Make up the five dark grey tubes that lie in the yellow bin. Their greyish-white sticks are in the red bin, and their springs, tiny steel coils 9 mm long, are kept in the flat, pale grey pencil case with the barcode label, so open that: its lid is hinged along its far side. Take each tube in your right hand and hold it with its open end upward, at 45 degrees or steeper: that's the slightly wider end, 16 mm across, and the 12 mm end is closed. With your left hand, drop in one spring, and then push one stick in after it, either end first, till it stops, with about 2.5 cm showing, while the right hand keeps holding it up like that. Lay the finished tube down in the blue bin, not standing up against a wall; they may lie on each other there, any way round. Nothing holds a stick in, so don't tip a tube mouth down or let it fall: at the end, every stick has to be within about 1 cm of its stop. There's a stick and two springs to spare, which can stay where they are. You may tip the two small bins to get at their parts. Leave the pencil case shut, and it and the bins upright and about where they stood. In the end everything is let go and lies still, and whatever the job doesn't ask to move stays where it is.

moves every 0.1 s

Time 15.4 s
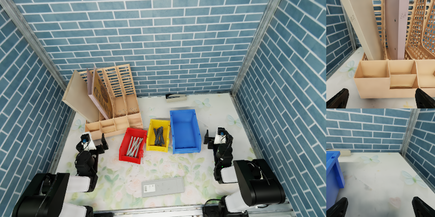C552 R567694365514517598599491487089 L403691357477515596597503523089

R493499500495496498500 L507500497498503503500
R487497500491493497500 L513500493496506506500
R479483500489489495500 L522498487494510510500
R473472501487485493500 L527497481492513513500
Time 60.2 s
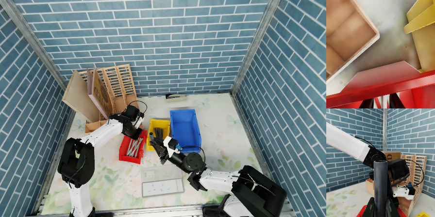C552 R482658333419477554555500583013 L455710367509597524589503455019

L502517495498502499500
L502517494498502499500
L502516494498502499500
L502513494498502499500
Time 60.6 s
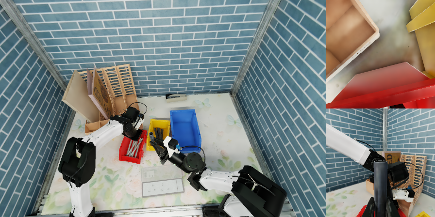C552 R482658333419477554555500583013 L455713367509597524589503455019

L502510494498502499500
L502508494498502499500
L502508494498502499500
L502508494498502499500
L502508494498502499500
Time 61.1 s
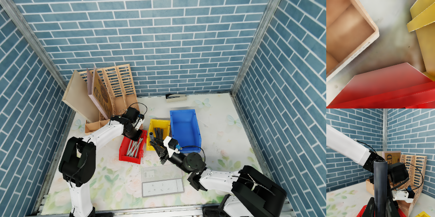C552 R482658333419477554555500583013 L455714367509597524589503455019

L502507495498502499500
L502504497
L502502499
hold
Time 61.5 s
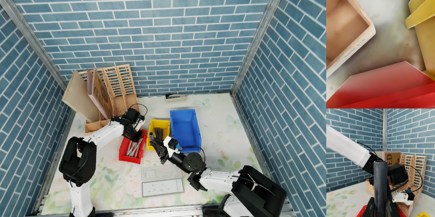C552 R482658333419477554555500583013 L455715366510597522589501454019

hold
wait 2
L502503499
L504506498
L504506498
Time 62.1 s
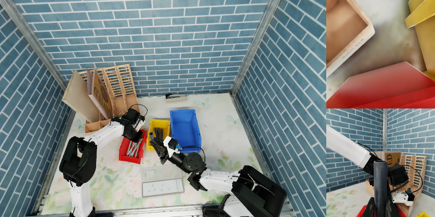C552 R482658333419477554555500583013 L455716366511597522588501453019

L502507499
L503506499
L503505500
L501503501
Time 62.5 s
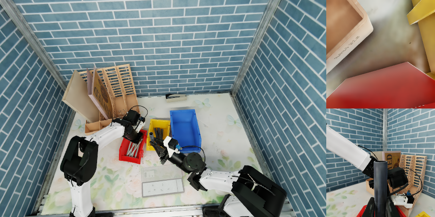C552 R482658333419477554555500583013 L455719366510597521588501453019

L499501502
L499499502
hold
L500499500500500500487
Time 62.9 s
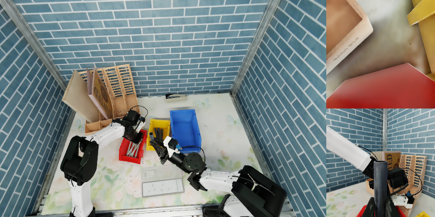C552 R482658333419477554555500583013 L456719366511597522588501453019

L501499500500500500487
L500499500500500500494
hold
hold
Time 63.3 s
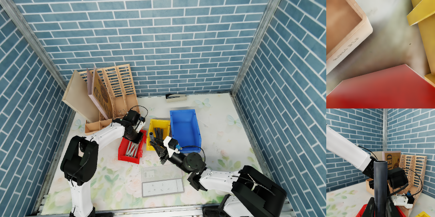C552 R482658333419477554555500583013 L456719366511597522588501453008

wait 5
L502485499501500500500
L504470498503500499500
L506454497504500498500
L509438499507500495500
L516422505514500491500
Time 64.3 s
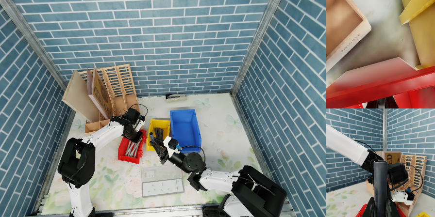C552 R482658333419477554555500583013 L456711364511597523588501452008

L521415507518501488500
L524421507521501485500
L527427507523501483500
L527434508524502482500
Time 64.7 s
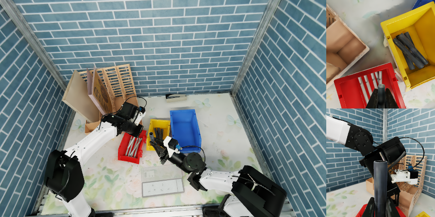C552 R482658333419477554555500583013 L462690366523589540587500450008

L527439507525502481500
L526441507525502481500
L526439506526502480500
L525434505527502479500
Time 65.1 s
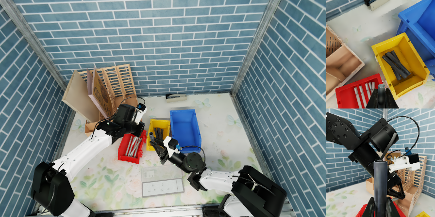C552 R482658333419477554555500583013 L469678365535575555585499448008

L523430502528502478500
L521426499528503477500
L519424496528503477500
L515420492528504477500
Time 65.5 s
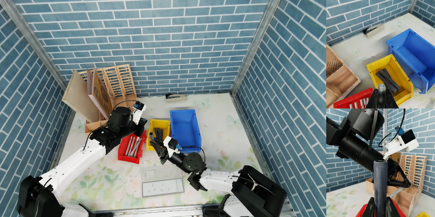C552 R482658333419477554555500583013 L473666364546558567583497445008

L513418488528504477500
L509417483528505476500
L507415478528505476500
L504416473527506476500
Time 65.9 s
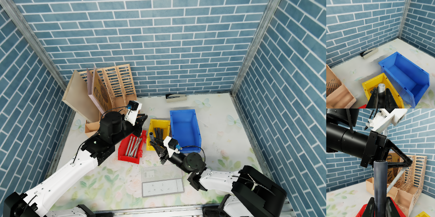C552 R482658333419477554555500583013 L476647358558530576580497440008

L503416469527506476500
L500418464526506475500
L497420461526507475500
L494422457525507476500
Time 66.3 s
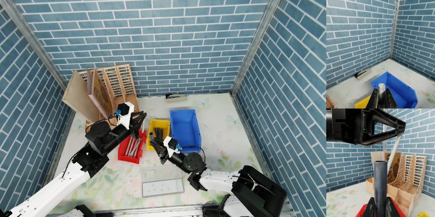C552 R482658333419477554555500583013 L477630349566503575575496434008

L491422455525507476500
L491429455523506477500
L490437457521505477500
L499459469516503483500
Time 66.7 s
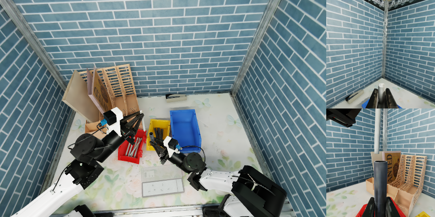C552 R482658333419477554555500583013 L477614337569478568570497428008

L505477481511501489500
L508488490507500493500
L507493495505499495500
L502492496505498495500
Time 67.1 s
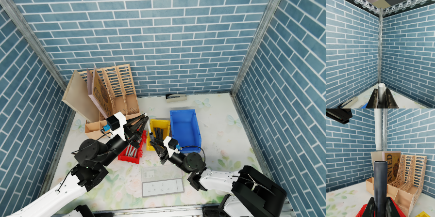C552 R482658333419477554555500583013 L482614334571473565567497426008

L499492496505498495500
L497492496504498495500
L497494496504498496500
L498495496504499496500
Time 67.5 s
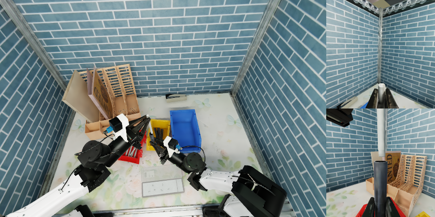C552 R482658333419477554555500583013 L483615334570472566568497426008

L498494496504499496500
L497494497504499496500
L496494497504499496500
L495494497503499496500
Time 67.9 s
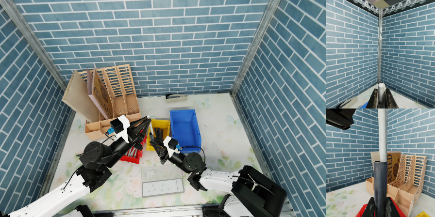C552 R482658333419477554555500583013 L484617334570472565568498426008

L496493497503499497500
L496493497502499497500
L496494497502499497500
L496494497502499497500
L496493497502499497500
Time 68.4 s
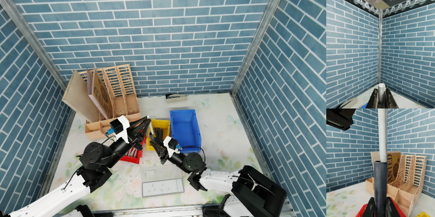C552 R482658333419477554555500583013 L484617334570471565568498426008

L496494498502499498500
L497494498
L497494498
L497494498
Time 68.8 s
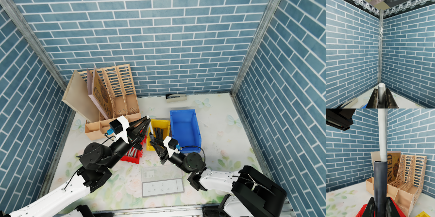C552 R482658333419477554555500583013 L483617334569470566568497427008

L498495498
L499496498
L500498499
hold
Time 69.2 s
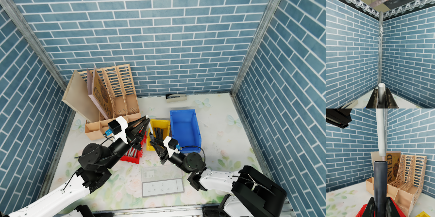C552 R482658333419477554555500583013 L483615333569468565568498427008

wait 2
L496497496
L493495493501500499500
L491494490
L494499493
L499506499
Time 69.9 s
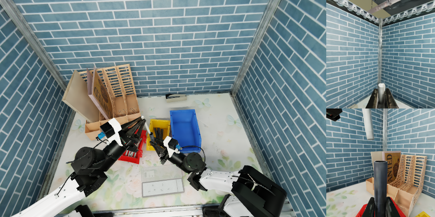C552 R482658333419477554555500583013 L480611329568464564568498427008

L504513505497500503500
L507518508496500504500
L508518509496500503500
L508517510497500503500
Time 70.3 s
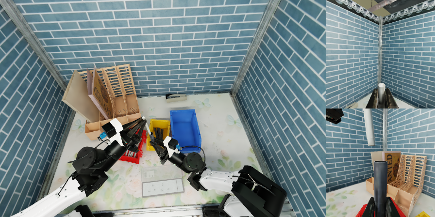C552 R482658333419477554555500583013 L481613330568466565568498427008

L506513508497500502500
L503508505
L502505503
L502505503
L502505503
L502505503
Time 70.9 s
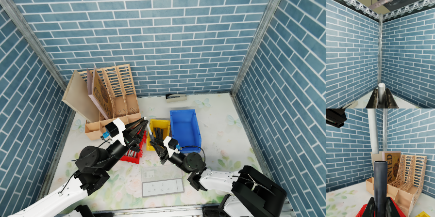C552 R482658333419477554555500583013 L481615331569467565568498427008

L502505503
L502505502
L501503501
hold
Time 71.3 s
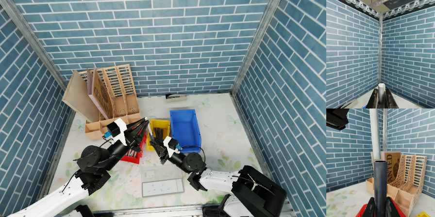C552 R482658333419477554555500583013 L482616332569468565568498427008

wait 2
L498498499
L496496499501500499500
L497498500
L499500501500500500500
L499501501
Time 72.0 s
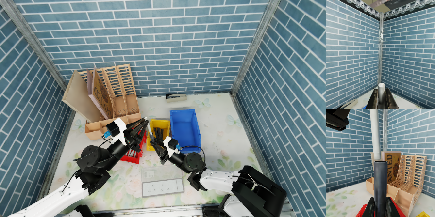C552 R482658333419477554555500583013 L482616332568468565568497427008

L499502502
L499503503
L500505504
L501506503
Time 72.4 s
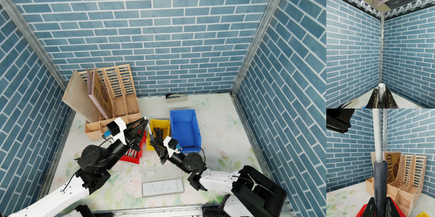C552 R482658333419477554555500583013 L481617333568468566569497427008

L501505503
L501505500
L500505498
L501506497
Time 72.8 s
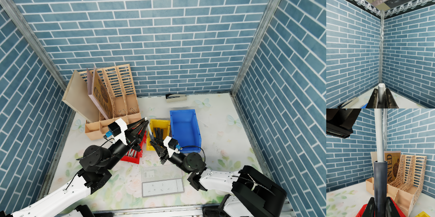C552 R482658333419477554555500583013 L481620334568469566569497427008

L501503497
L501499498
L500498498
L500499498
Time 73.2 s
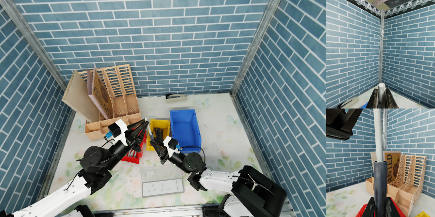C552 R482658333419477554555500583013 L481621334568469566569497427008

L501499498
L501499498
hold
L501504500500500501500
L502509500500499502500
L504517501498499503500
L506524502497499504500
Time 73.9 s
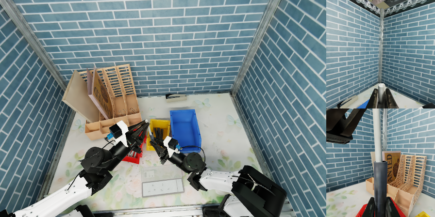C552 R482658333419477554555500583013 L482624333569470566568497427008

L506526501498499503500
L504526501
L502526501
L501524500
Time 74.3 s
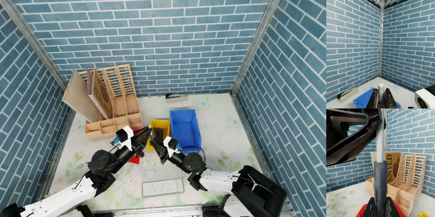C552 R482658333419477554555500583013 L483633334570475567568497427008

L500515500502499500500
L500510499
L499505499503499499500
L500507500
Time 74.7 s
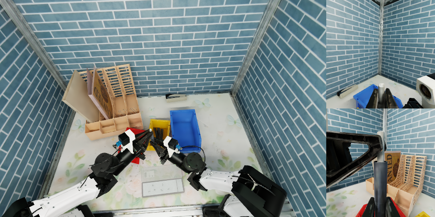C552 R482658333419477554555500583013 L484639334570475567568497427008

L501508500
L501506500
L501506500
L501505501
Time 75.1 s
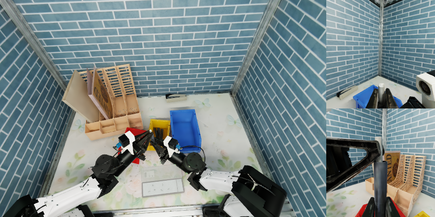C552 R482658334419477554556500583013 L484641334570473566568497427008

L501505501499499502511
L501505501499499502511
L501505501499499502508
L501505501
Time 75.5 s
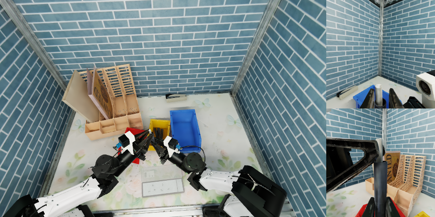C552 R482657334419477554556500583013 L484641334570473566568497427018

L501505501
L501504502
L498503500
L496501497
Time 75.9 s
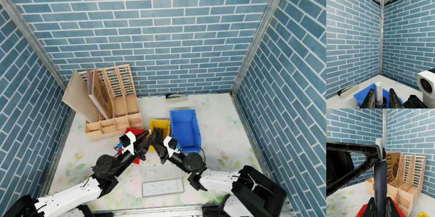C552 R482657334419477554556500583013 L484642334570475567569498428018

L494499495
L492495493
L493492493
L495493495
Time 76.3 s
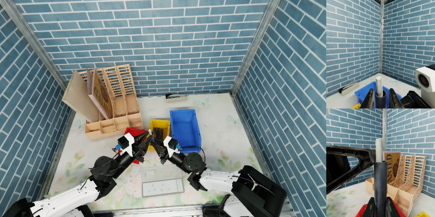C552 R482657334419477554556500583013 L482643333570476567569498428018

L497495497
L498496498
L498495498
L498495498
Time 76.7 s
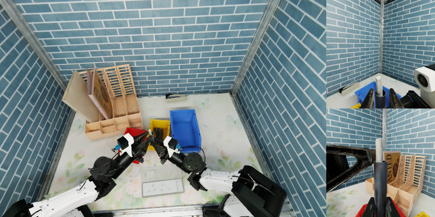C552 R482657334419477554556500583013 L482643332570476567569498428018

L498496499
L499498500
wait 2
R499504508496502499490 L499499498500501500500
R498508516492504498490 L499499495500502501500
